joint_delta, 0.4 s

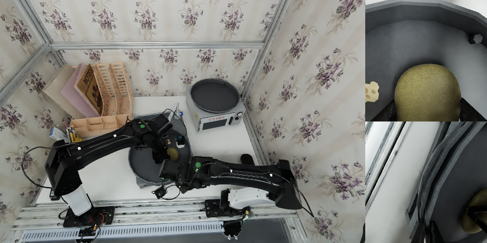R joints 73 67 55 -60 15 -49, 103 -82 144, 35 21 -91, 77 49 41, 5. L joints -54 102 86 -55 11 28, 214 -40 141, 4 -36 -93, -99 -12 0, 68. Camera -151 -71 844, 62 -6 -78, -7 -100 2

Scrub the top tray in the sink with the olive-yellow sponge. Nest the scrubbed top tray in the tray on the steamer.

R500500500500500500495 L468616645454474446460
